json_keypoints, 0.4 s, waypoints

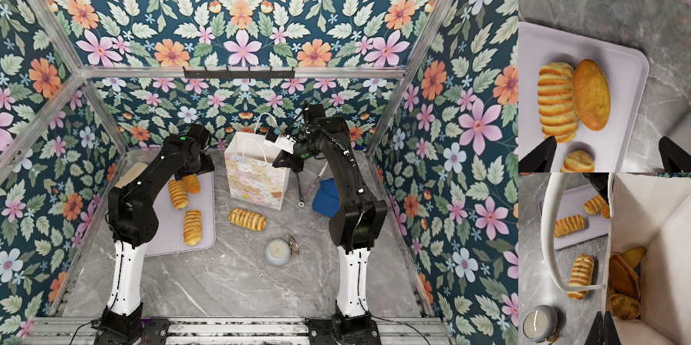R 434 -115 267, 12 68 -72, 98 -20 -2, 2. L 507 184 133, 35 15 -92, 37 -93 -1, 94. Camera -105 -61 893, 63 0 -78, 0 -100 0
{"right": {"points": [419.4, -197.7, 353.3, 423.3, -113.3, 267.3, 444.6, -117.6, 266.8]}, "left": {"points": [464.6, 165.8, 243.9, 528.1, 131.2, 132.5, 486.0, 237.2, 134.0]}}

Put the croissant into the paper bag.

{"right": {"points": [419.6, -197.7, 353.1, 424.3, -113.6, 267.1, 443.9, -117.5, 266.7]}, "left": {"points": [469.7, 150.0, 211.7, 532.2, 143.7, 94.5, 476.1, 241.1, 115.1]}}
